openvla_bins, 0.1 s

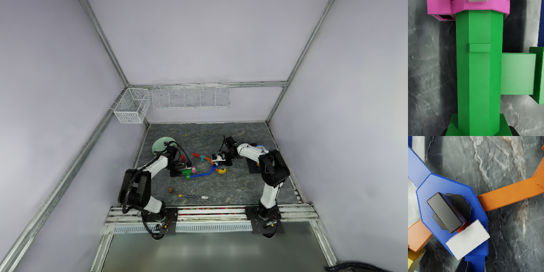R 118 202 922, -48 59 65, -11 -78 62, 13. L -167 258 895, 29 56 78, 17 77 -62, 39. Camera 889, -1 -62 -78

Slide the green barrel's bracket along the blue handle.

128 128 128 128 128 128 0 128 128 127 128 128 128 0
